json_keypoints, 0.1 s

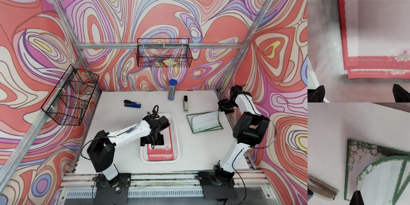R 419 -427 121, 29 8 -95, -92 -25 -30, 1. L 178 74 108, -1 1 -100, 3 -100 -1, 91. Camera -123 64 882, 64 0 -77, -1 -100 0
{"right": {"points": [384.4, -436.3, 235.6, 428.8, -424.4, 124.3, 409.5, -429.6, 118.0]}, "left": {"points": [178.8, 73.1, 227.7, 179.5, 18.4, 107.4, 175.8, 129.2, 108.0]}}

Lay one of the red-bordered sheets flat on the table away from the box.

{"right": {"points": [392.0, -435.1, 230.9, 435.7, -423.4, 119.3, 417.2, -428.1, 113.3]}, "left": {"points": [178.8, 73.1, 227.2, 179.6, 18.2, 106.9, 175.8, 129.3, 107.5]}}
